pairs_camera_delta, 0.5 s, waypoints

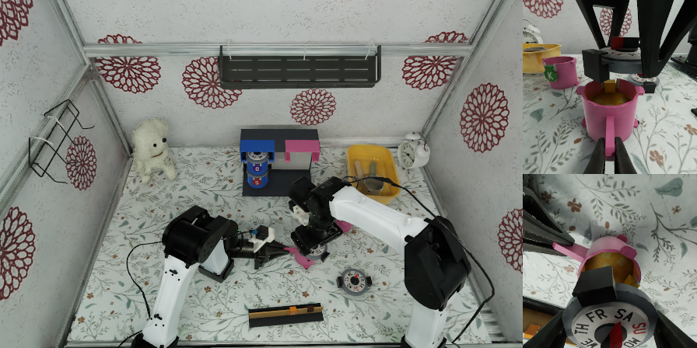R 145 199 869, 0 64 77, 87 -38 32, 77. L 69 228 929, 100 6 5, -1 76 -65, 7. Camera 897, 0 -64 -77

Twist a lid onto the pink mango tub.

R: position x=-13 y=-7 z=+20 rotation rx=+0.5 ry=-1.0 rz=-0.6 grip=-40 | L: position x=+0 y=+0 z=+1 rotation rx=-0.2 ry=-0.3 rz=-0.2 grip=-7
